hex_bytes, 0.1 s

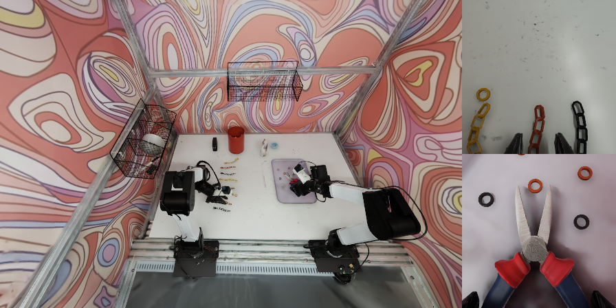R 334 859 463, -29 82 50, 87 -1 50, 86. L -65 849 377, 68 71 -19, -26 0 -96, 27. Camera 880, -3 78 63, 100 4 0

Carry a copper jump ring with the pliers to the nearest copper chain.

8008008007F68068043027E57FC813800800800B52
